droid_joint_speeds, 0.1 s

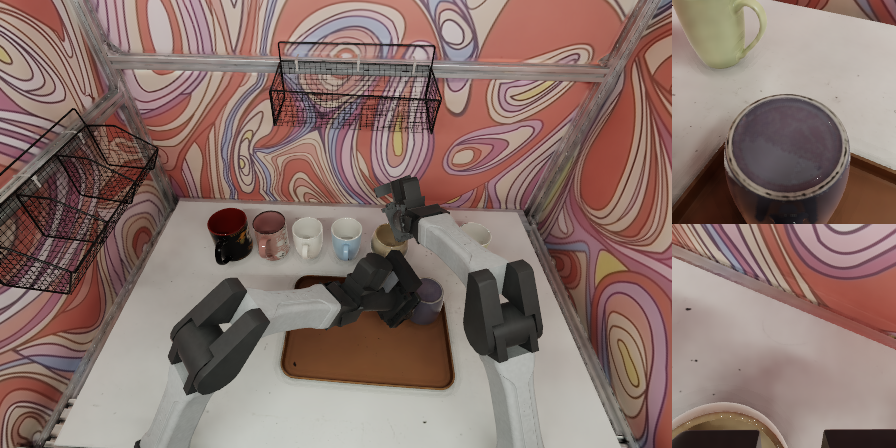R joints 20 132 114 -27 13 -10, 568 -151 80, 72 2 -69, 29 -92 27, 5. L joints -47 124 83 9 14 9, 362 -139 43, 38 -77 -51, -90 -44 -1, 45. Camera -85 -11 790, 69 5 -72, 6 -100 -1

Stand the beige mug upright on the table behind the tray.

[0.00, 0.00, 0.00, 0.01, 0.00, 0.00, 1.00, 0.00, 0.01, 0.01, -0.01, 0.00, 0.00, 0.39]
